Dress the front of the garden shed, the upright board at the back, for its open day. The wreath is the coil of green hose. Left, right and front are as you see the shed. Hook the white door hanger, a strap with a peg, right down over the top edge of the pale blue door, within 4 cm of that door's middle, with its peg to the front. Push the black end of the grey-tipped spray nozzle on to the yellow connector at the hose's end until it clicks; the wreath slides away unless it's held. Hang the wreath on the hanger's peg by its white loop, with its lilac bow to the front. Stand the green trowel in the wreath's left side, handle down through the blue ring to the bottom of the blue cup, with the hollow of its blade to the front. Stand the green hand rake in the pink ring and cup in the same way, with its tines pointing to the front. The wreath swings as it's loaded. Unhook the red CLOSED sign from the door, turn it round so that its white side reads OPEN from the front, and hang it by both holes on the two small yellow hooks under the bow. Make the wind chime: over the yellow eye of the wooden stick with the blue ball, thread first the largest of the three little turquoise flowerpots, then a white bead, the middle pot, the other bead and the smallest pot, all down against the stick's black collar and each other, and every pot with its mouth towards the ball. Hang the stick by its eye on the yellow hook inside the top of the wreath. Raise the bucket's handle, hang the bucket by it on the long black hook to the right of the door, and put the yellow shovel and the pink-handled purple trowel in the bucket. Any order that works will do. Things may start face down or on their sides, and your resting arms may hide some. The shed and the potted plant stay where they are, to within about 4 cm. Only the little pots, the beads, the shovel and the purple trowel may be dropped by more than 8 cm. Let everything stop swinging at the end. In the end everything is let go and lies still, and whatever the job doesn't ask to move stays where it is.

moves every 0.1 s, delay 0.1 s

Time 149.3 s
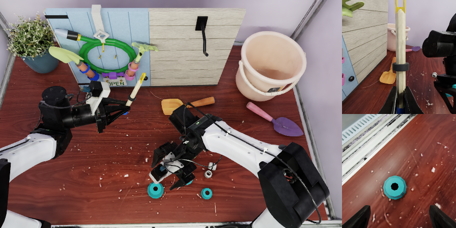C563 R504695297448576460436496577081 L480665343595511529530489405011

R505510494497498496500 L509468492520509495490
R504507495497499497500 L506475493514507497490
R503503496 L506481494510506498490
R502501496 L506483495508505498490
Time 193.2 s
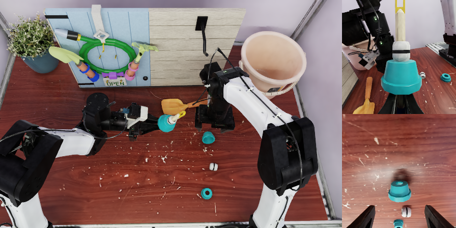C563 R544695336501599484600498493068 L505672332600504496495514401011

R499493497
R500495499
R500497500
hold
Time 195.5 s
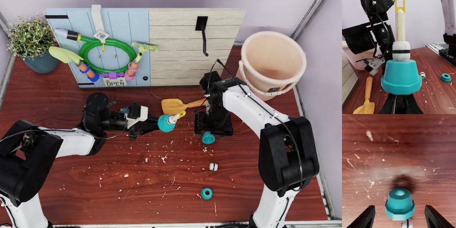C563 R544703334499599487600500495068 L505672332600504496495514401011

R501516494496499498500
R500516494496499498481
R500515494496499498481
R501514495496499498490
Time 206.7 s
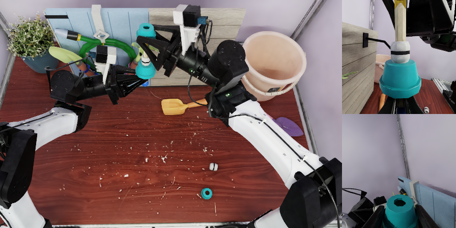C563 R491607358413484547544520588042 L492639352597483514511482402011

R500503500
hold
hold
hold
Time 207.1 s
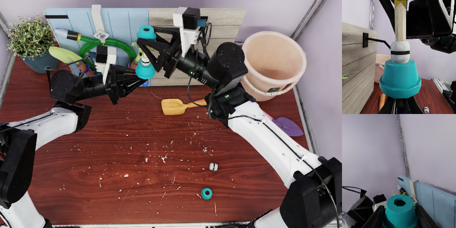C563 R491608358413484547543520588042 L492639352597483514511482402011

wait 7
R500503500
R500505500498500499490
R500504500
hold
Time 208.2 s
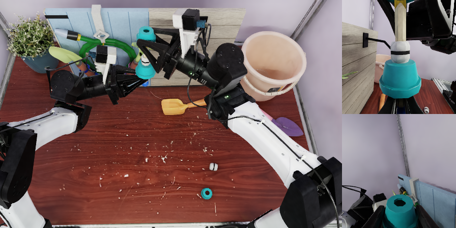C563 R491609358413485547544520588042 L492639352597483514511482402011

R500505499
R500509498
R500509499
R500507499
R500503499
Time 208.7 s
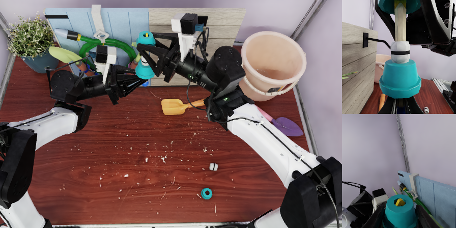C563 R491612357413487547544522587042 L492639352597483514511482402011

R500505498
R500502499
R500501499
R501501499503501502490
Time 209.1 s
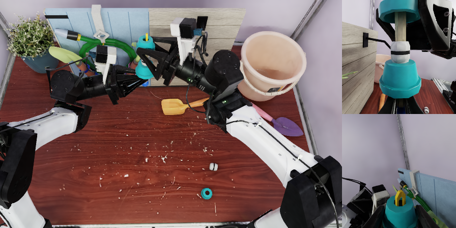C563 R490615357412487547543522587042 L492639352597483514511482402011

R501502499
hold
R500496500
R500495501
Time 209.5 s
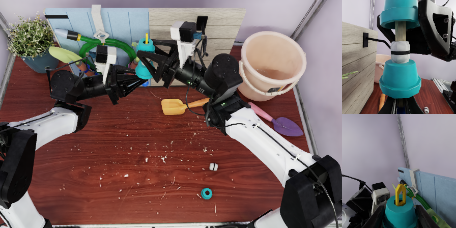C563 R491616356413487547544522587042 L492639352597483514511482402011

R500496501
R500497501
hold
hold
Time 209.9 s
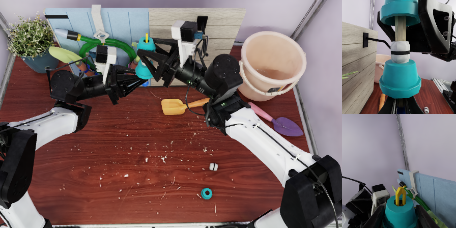C563 R491615357413485547544521587042 L492639352597483514511482402011

hold
hold
R499500500500499500514
R499501500500499500514
R499501500500499500513
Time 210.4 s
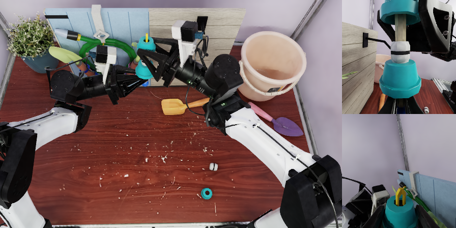C563 R491614357413484547544520588054 L492639352597483514511482402011

R499502501
R499504501
R499504501
R499504502
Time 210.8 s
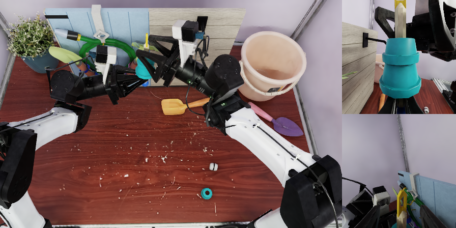C563 R491614356413483547544520588055 L492639352597483514511482402011

R500504502
R515506495
R531509488498501499500
R543517476496501492500
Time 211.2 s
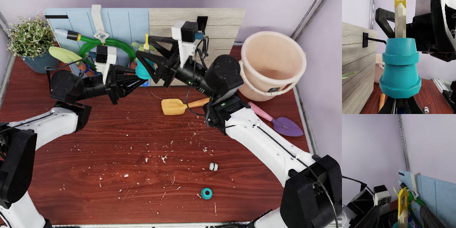C563 R492618355412486546542521588055 L492639352597483514511482402011

R551513467497502486500
R547520455496500477500
R540538447492499468500
R532566446485497462500
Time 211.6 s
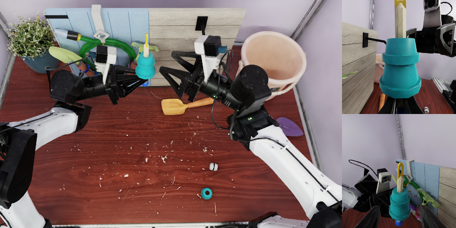C563 R507619344413500549548514586055 L492639352597483514511482402011

R529587447479497459500
R529602451475497456496
R531605451475497454500
R533601454476496452500
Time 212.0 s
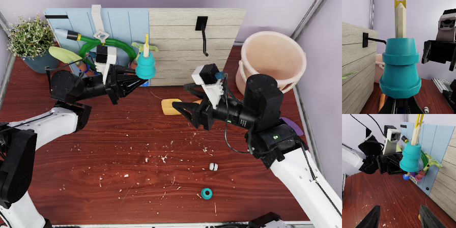C563 R515640331420541543551510585052 L492639352597483514511482402011

R534592455478495451500
R535583461480493451500
R537578467482492450500
R541572472483492450500
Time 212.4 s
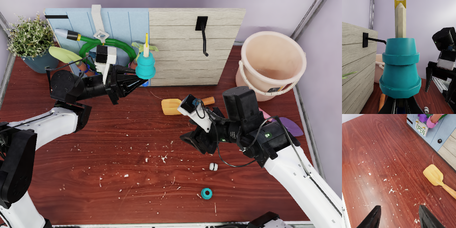C563 R521666321445580526548505587051 L492639352597483514511482402011

R544565475484491450500
R547556478484490451500
R549551480484490452500
R551544480483490454500
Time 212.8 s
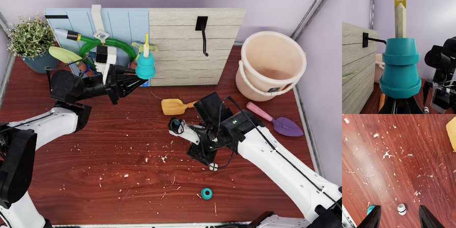C563 R530686315486599507540499592051 L492639352597483514511482402011

R551537479483490456500
R540520483487493469500
R528505487492495481500
R519495490496497490500
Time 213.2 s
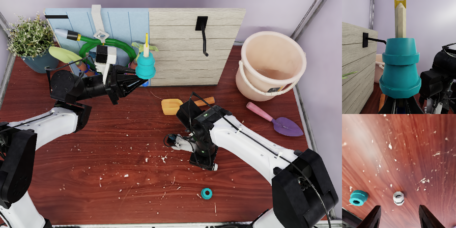C563 R539697312518598495533499594051 L492639352597483514511482402011

R514493492497498493500
R512494491497498494500
R511494490496498495500
R509495491496499496500
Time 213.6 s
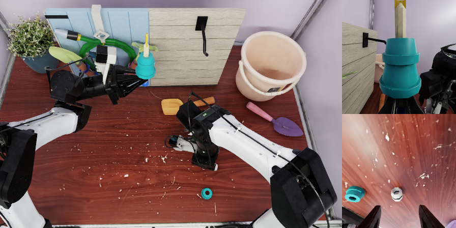C563 R541697312521598495532498595051 L492639352597483514511482402011

R506496493497499498500
R504497496
R502498498
R501498499
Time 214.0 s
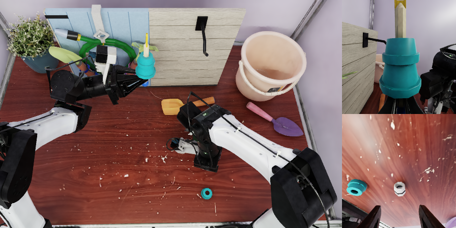C563 R543696310524597492531500595051 L492639352597483514511482402011

hold
hold
hold
hold
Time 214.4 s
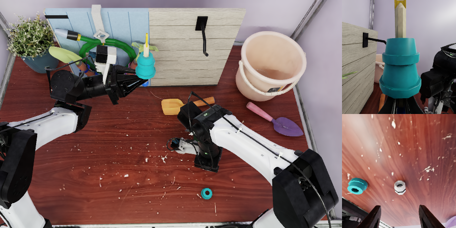C563 R543695310523597493531500595051 L492639352597483514511482402011

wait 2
R504511499501496500500
R507520499501494500500
R508522498501493500500
R506521502502494501500
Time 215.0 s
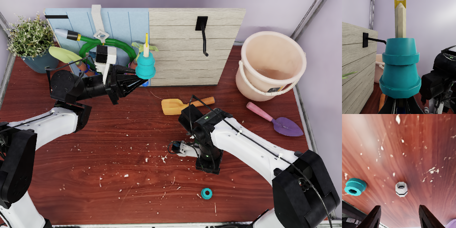C563 R544698309524597493527501596051 L492639352597483514511482402011

R503518506503496502500
R503517506503497501500
R502513505
R502512504
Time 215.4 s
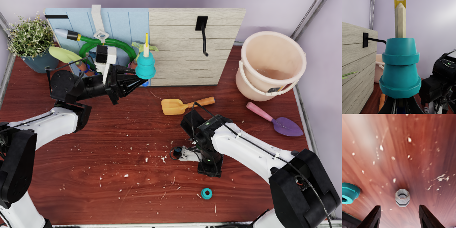C563 R545703309524597494523500597051 L492639352597483514511482402011

R503512503
R504513502
R504513501
R504513501
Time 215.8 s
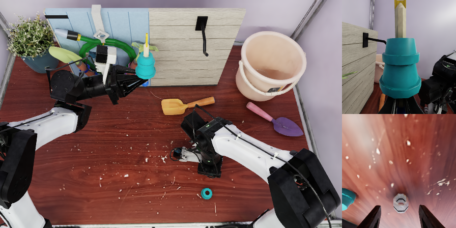C563 R546706309523597496522499598051 L492639352597483514511482402011

R504514501
R505512501
R505511500
R504509500
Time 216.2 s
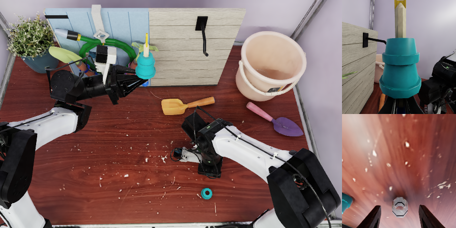C563 R546707310522598497522498598051 L492639352597483514511482402011

R504509499
R504509499
R504509498
R504508498498501499477
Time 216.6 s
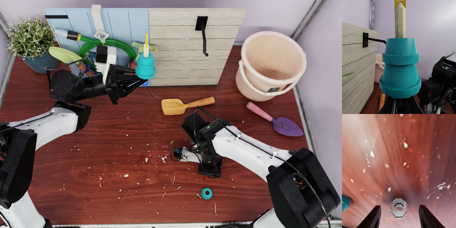C563 R546707310522597497522498598051 L492639352597483514511482402011

R503505499499501499477
R501502500500501500488
hold
hold
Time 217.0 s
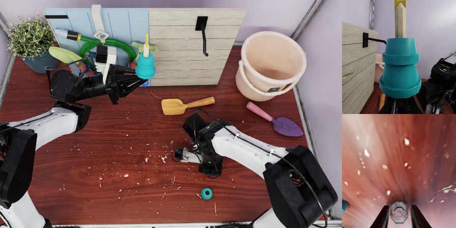C563 R547709310523597496523498597029 L492639352597483514511482402011

hold
R500500499499500500471
R500500499499500500471
R500500499499500500480
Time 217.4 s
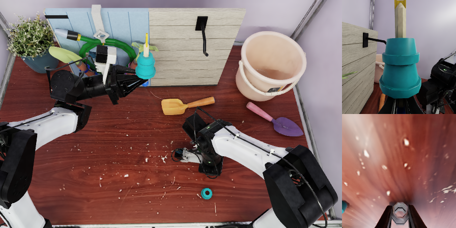C563 R547709310523597496523498597021 L492639352597483514511482402011

R500500500499500500480
R500500499499500500480
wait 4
R500483499
R499466499
R494448501503501503490
R488435504507503506490
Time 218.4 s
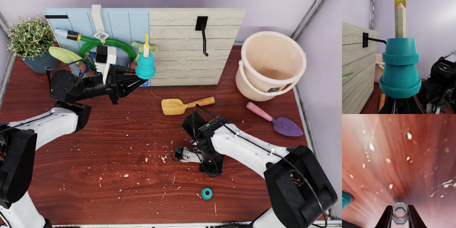C563 R547704310524597494523500597021 L492639352597483514511482402011

R479424506512508513490
R470419508514512519490
R463418510515515524490
R460418511515515526490
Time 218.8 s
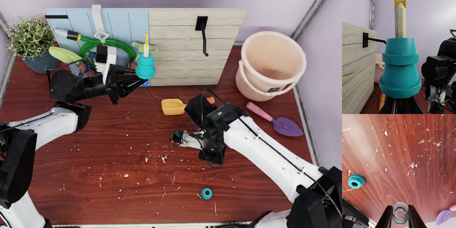C563 R541683315512599505530491595021 L492639352597483514511482402011

R459418512515515528490
R459418513514515530490
R459416516514514532490
R460413517514513533490
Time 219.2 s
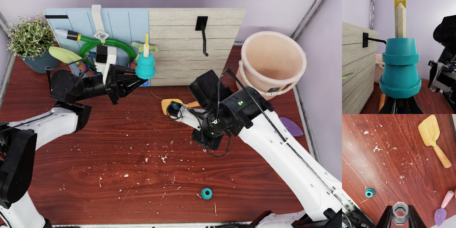C563 R530660321490597520546487588021 L492639352597483514511482402011

R461412519514511534490
R462413521513510534490
R461416523512508534490
R462418527512507534490
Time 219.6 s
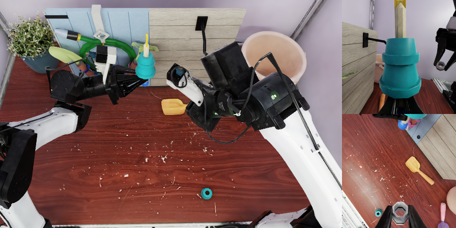C563 R518630328461584538560491580021 L492639352597483514511482402011

R463416530513506535490
R463411534515505537490
R461409540517503538490
R461408544518502539490
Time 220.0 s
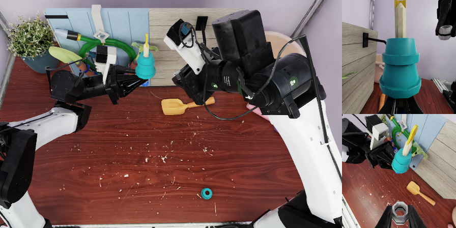C563 R508610338442566549566502575021 L492639352597483514511482402011

R461425549516500536490
R462440551515499533490
R467465544511498526490
R472479537509498521490
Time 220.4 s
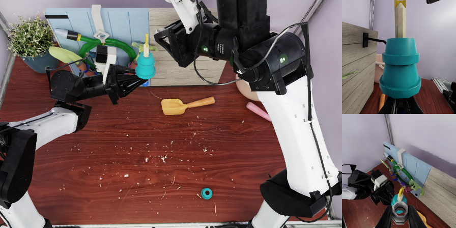C563 R498600355429546554566514574021 L492639352597483514511482402011

R479485519509498516490
R484486508510498513490
R490480500510499511490
R494478492509498509490 L499495498
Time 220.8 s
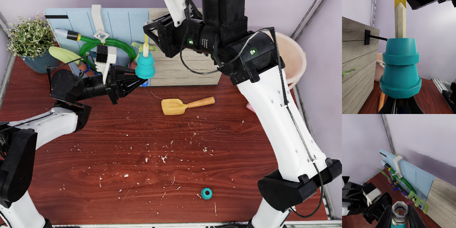C563 R494605362427540555565518573021 L492641353598484515511478403011

R496476491508498507490 L499493498503500499490
R496476491507498507490 L499494497503500500490
R496476491506498506490 L500494497503500500490
R496476491506498506490 L499494498
